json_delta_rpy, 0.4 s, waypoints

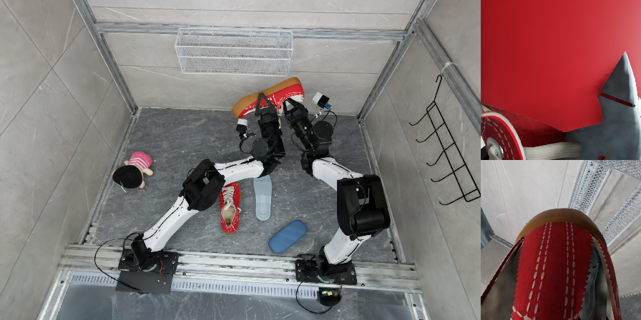R 473 -140 349, 80 52 31, 45 -18 -87, 8. L 481 -68 329, 88 27 40, -45 21 87, 86. Camera -174 -27 938, 56 3 -83, 6 -100 0

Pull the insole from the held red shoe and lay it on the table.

{"right": {"position": {"x": -1.1, "y": 1.1, "z": 5.1}, "rotation": {"roll": -0.5, "pitch": -0.7, "yaw": -0.4}, "grip": 0.03}, "left": {"position": {"x": 2.0, "y": 0.6, "z": -6.7}, "rotation": {"roll": 1.4, "pitch": 1.6, "yaw": 1.2}, "grip": 0.48}}
